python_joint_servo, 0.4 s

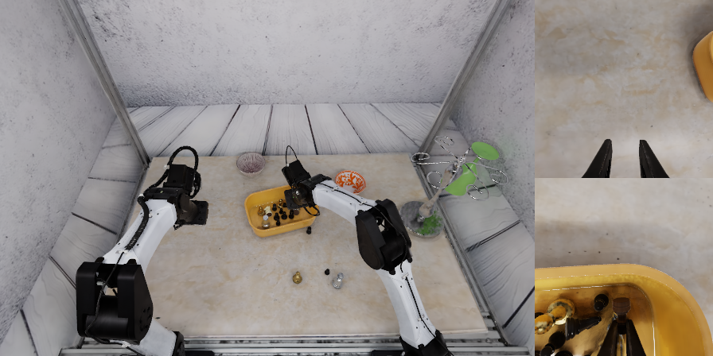R joints 32 137 111 -37 13 16, 507 -45 40, 50 3 -87, 19 -98 8, 10. L joints -5 89 70 -46 0 0, 370 278 144, 42 -3 -91, -7 -100 0, 23. Camera -122 55 887, 66 1 -76, 0 -100 -1
right.servo_j([0.552, 2.389, 1.929, -0.653, 0.221, 0.283])
right.gripper.move(0.010)
left.servo_j([-0.081, 1.557, 1.224, -0.803, 0.001, 0.003])
left.gripper.move(0.023)

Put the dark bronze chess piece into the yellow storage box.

right.servo_j([0.553, 2.389, 1.917, -0.643, 0.235, 0.281])
right.gripper.move(0.007)
left.gripper.move(0.024)
